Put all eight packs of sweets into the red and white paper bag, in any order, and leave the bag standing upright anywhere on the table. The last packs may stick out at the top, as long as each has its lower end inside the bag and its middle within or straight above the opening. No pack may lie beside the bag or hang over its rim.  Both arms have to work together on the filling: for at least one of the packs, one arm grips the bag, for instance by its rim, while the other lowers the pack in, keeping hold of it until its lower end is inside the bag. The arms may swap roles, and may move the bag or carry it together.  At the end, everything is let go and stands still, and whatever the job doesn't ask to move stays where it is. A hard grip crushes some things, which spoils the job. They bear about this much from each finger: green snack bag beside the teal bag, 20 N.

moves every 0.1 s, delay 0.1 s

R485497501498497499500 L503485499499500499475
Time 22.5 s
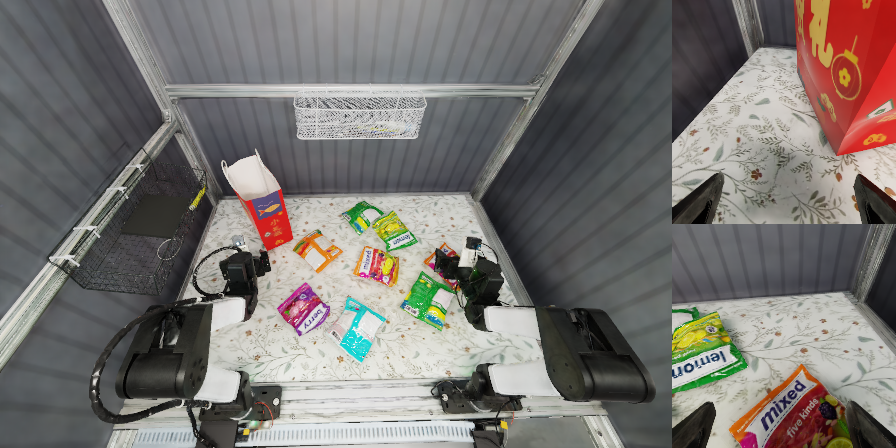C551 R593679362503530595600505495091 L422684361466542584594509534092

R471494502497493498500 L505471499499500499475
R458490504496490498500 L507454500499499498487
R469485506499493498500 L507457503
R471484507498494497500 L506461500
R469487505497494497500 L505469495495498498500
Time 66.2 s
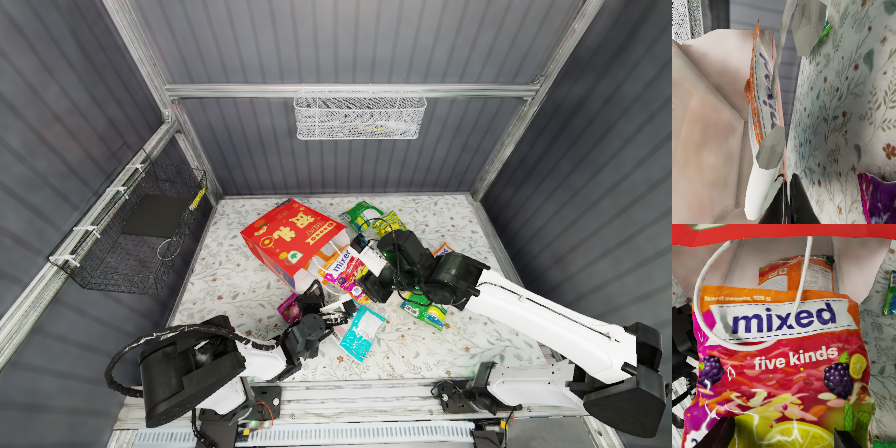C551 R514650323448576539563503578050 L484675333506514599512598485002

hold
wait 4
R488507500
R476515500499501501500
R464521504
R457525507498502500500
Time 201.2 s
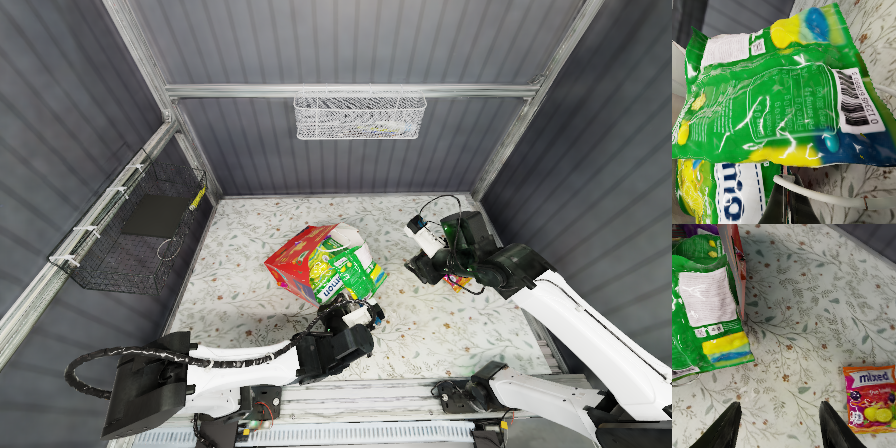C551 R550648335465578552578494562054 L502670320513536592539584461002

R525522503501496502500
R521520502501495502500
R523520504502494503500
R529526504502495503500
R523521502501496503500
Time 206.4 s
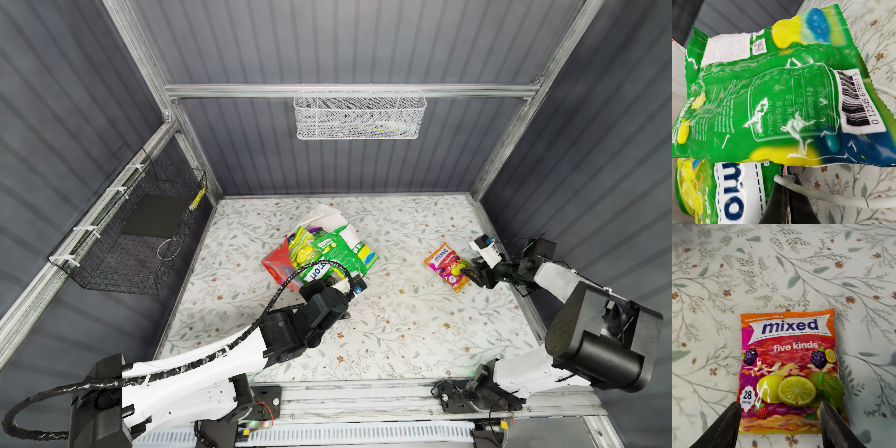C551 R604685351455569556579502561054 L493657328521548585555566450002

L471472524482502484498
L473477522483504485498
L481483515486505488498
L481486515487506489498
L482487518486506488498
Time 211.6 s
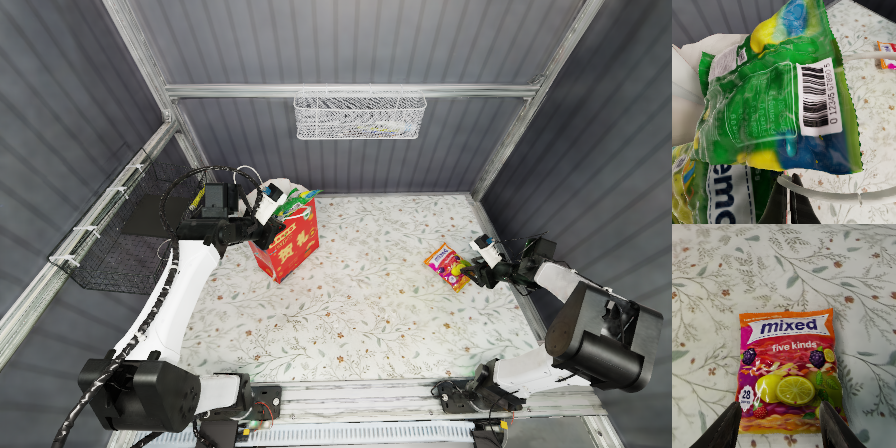C551 R605685351456570556580501561053 L462640357551564558575500433002

R466474491501493502493 L499501498
R469479491500494502493 L499501498
R468482489499494504493 L499501499
R466482488498494504493
R459477487498492505493
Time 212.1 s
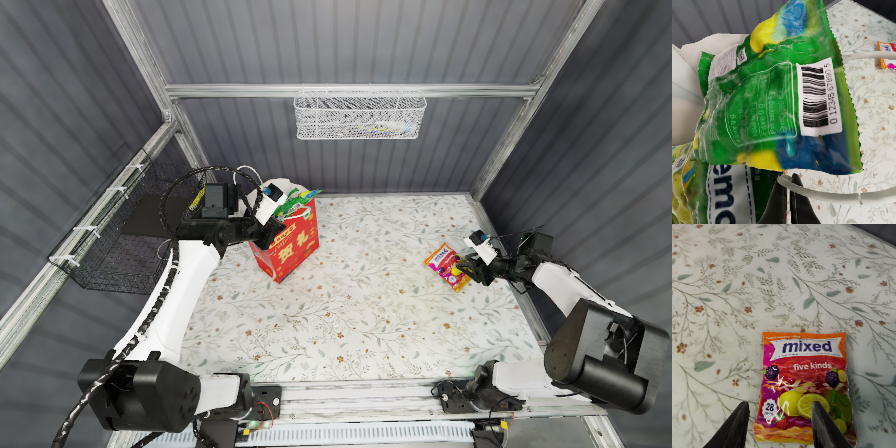C551 R597678350453568556576499565042 L462640357551564558575500433002

R468480488499494504493
R469479489499494504493 L506501492502500503498
R467479488498494504493 L514502485505500507498
R459475487499492504493 L520503480508500510498
R469479490499494504493 L515501486507499508498
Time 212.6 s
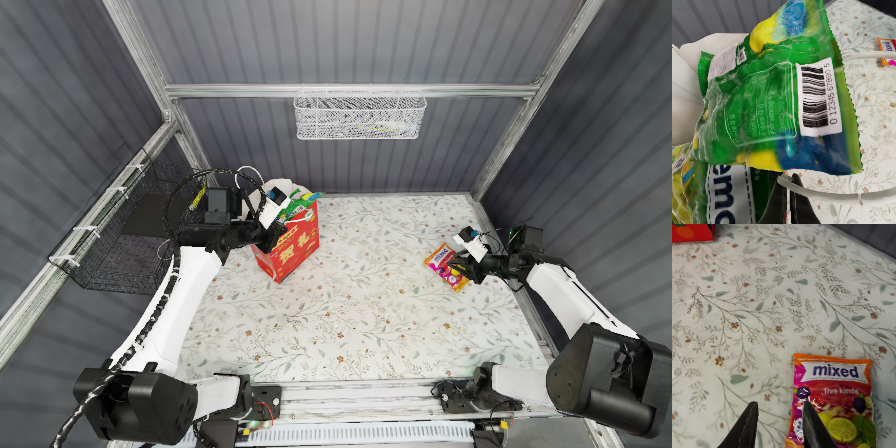C551 R583669347446566552569500572028 L465640353549564559573505432002

R471480490499495504493 L512503490507497508498
R469480489498495504493 L510503494509495509498
R461476487499493504494 L512504493511495511498
R470480490499494502500 L507503498509495509498
R472481491499495502500 L507504499509494509498
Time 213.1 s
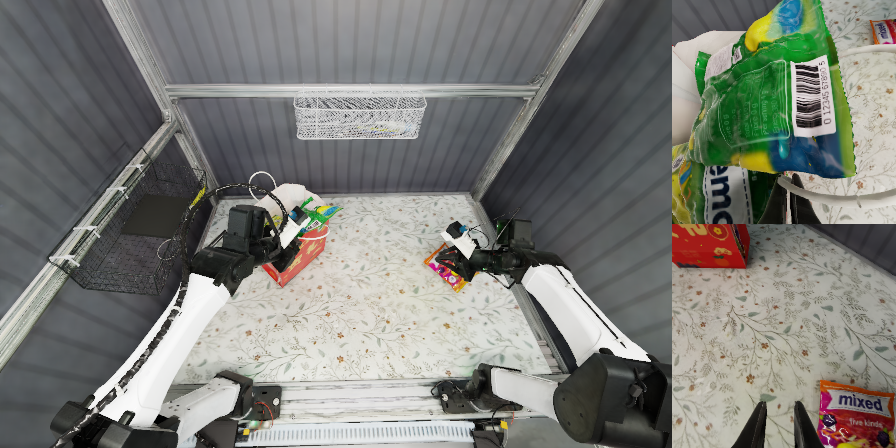C551 R570660344439564548562501578016 L474642344545564562569519430002

R470482491498495502500 L508505497510494509498
R463480489498494502500 L512508494512494511498
R473483491499496501500 L506505499510494508498
R474483492500497501500 L506506500510493508498
R471484492500496501500 L508507499510493508498
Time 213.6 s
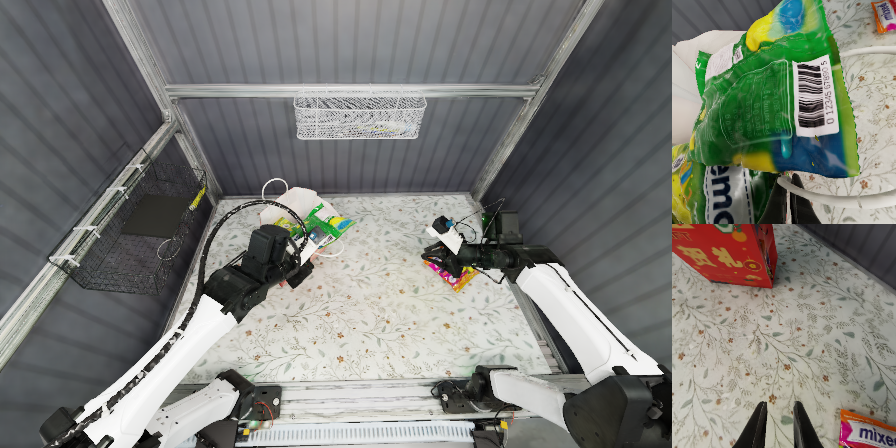C551 R558652342434562543555502583016 L481645337539562568565534432002

R463481491500494501500 L511510496512493510498
R473484494501496501500 L506507501510493507498
R474485496501497501500 L499502507507492504498
R470487497500497501500 L494498512505492501498
R461482497501495501500 L493497514504492500498
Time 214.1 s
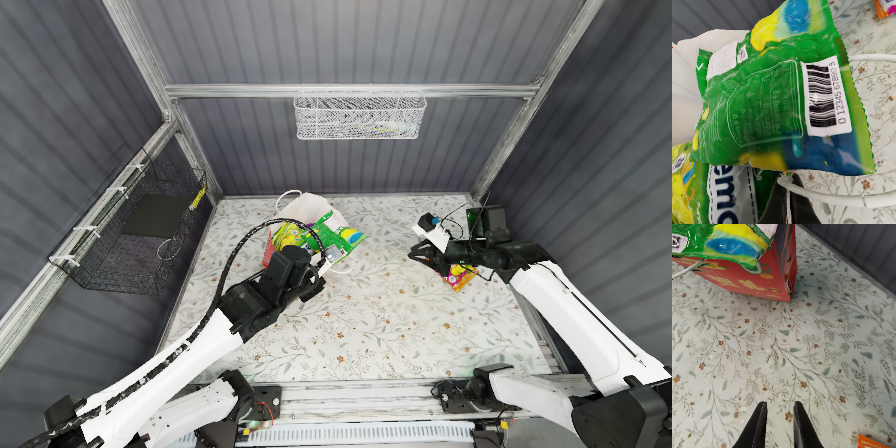C551 R546646339430560537549503587016 L486649332534560573561545435002

R471486500502496501500 L493497514504492500498
R471490503501497501500 L493497514504493500498
R468492503501497501500 L493497513504493501498
R460489502502495501500 L494497513504494501498
R468490503502497501500 L495497511504495501498
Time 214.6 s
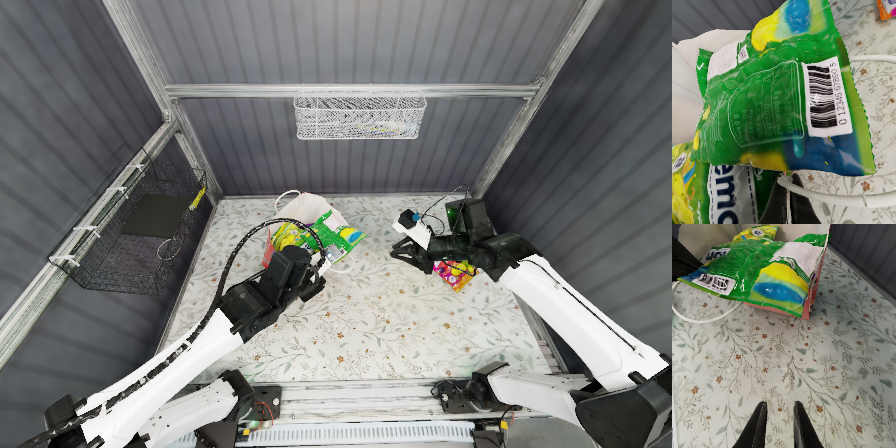C551 R532641336425559531541503591016 L486649333533559574562545436002

R474491504502498501500 L495497511504495501498
R478493505502499501500 L496498510504496501498
R478494504502498501500 L496498510503496501498
R479494503502498501500 L495498510503496501498
R482495504503499501500 L496498510503496501498
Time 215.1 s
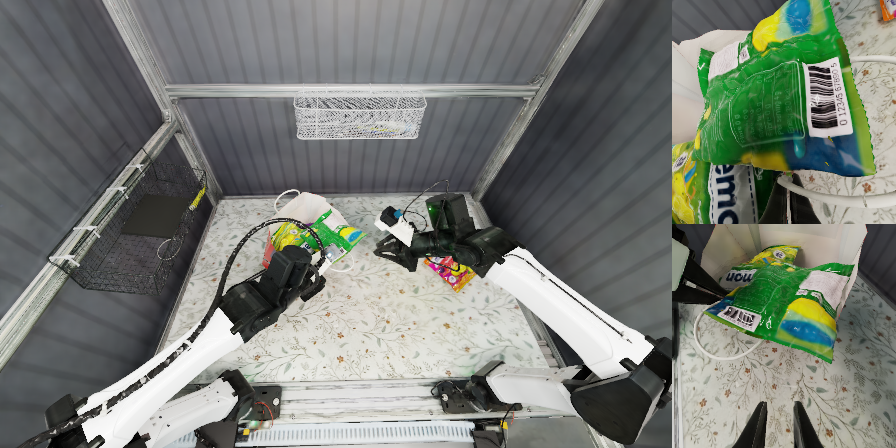C551 R523638336423558527536503593016 L486648333533559574563545437002

R485495504503499501500 L496498510503496501498
R487496504 L496498510503496501498
R487496504502499500500 L496498509503496502498
R487496504 L496498509503496502498
R487497503502498500500 L495498509503496501498
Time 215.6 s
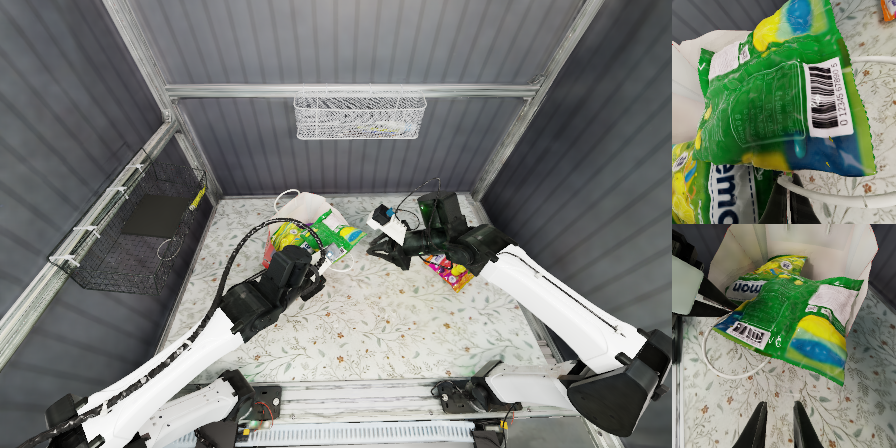C551 R518636336422557527534502594016 L486648333532559574563545437002

R490499503 L495498510503496501498
R493501503 L495499509503496501498
R494501503 L496499509503496502498
R495501502 L496499509503496502498
R495501502 L495499509503496502498
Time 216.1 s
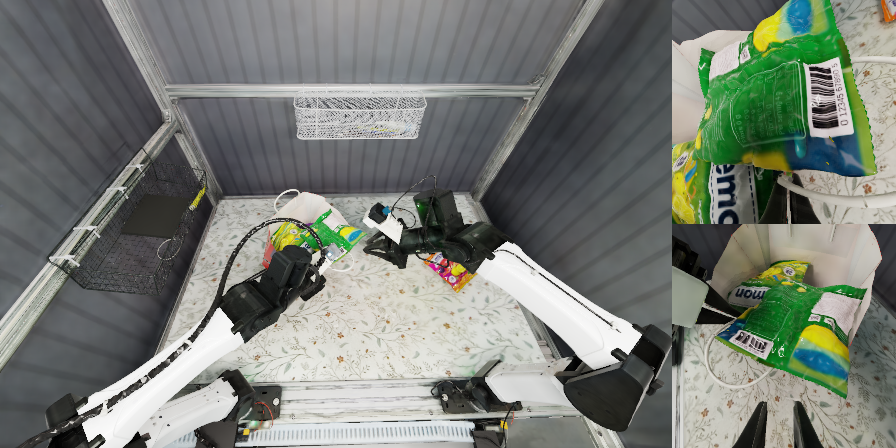C551 R516635336422557526533502594016 L486648333532559574563545437002

R495501502 L495498509503496501498
R496501502 L495499509503497502498
R498500503 L495499509503497502498
R499499502 L495499509503497502498
L496499509503497502498
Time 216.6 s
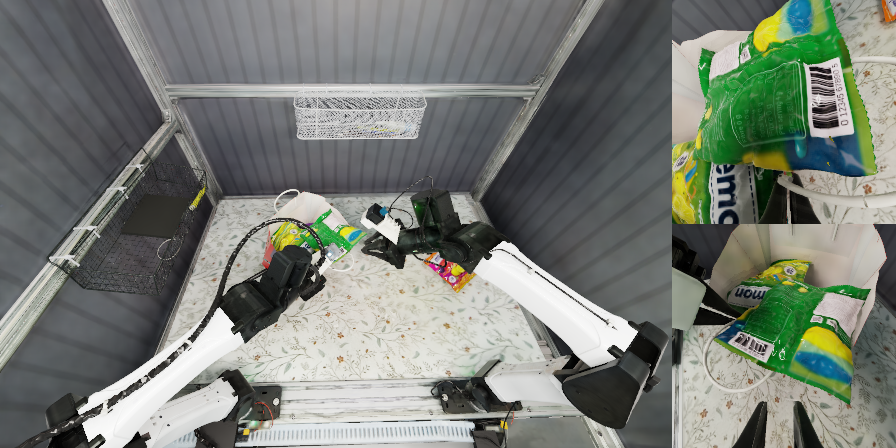C551 R515636336422557526533502595016 L486648333532558574563545437002

L495499509503497502498
L495499509503497502498
L496499509503497502498
L495499509503497502498
R498501501 L495499509503497502498
R495502502 L495499508503497502498
R493503503 L495499509503497502498
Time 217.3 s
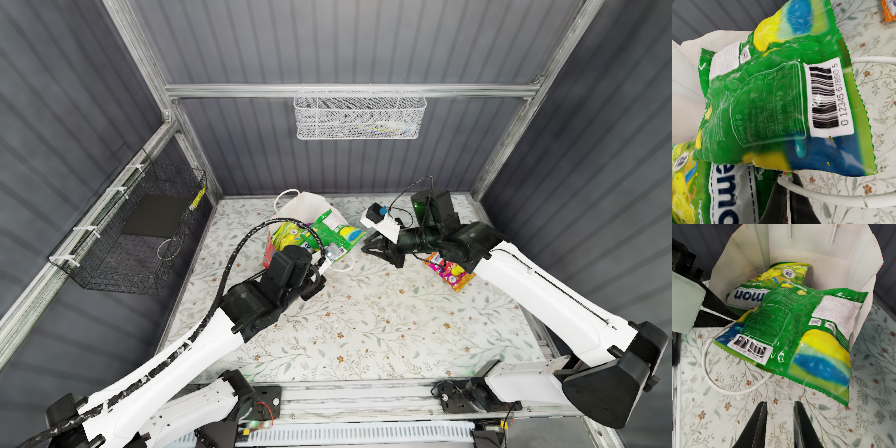C551 R515635337422557526533501595016 L486648333532558574563545437002

R492503504 L495499509503497502498
R492502505 L495499508503497502498
R492501505 L495499508503497502498
R495499504 L495499509503497502498
R495500504 L495499508503497502498
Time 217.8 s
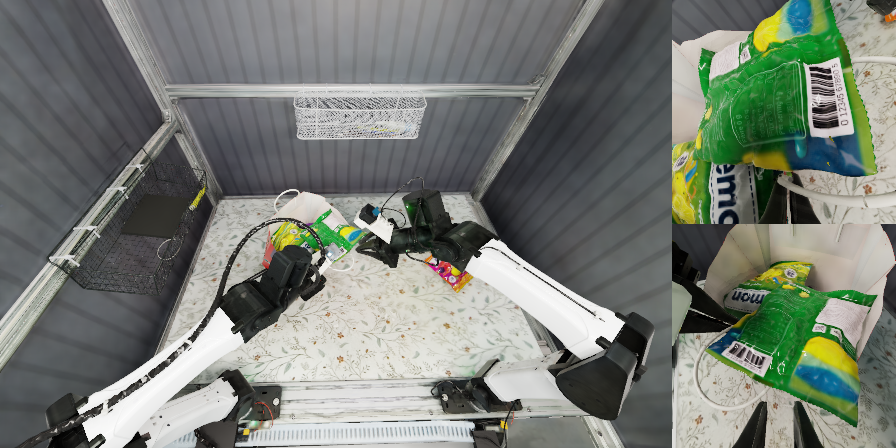C551 R512637338422557526532501595016 L486648333532558574563545437002

R494500504 L495499508503497502498
R492501505 L495499509503497502498
R492502505 L495499508503497502498
R492501506 L495499508503497502498
R492501506 L495499508503497502498
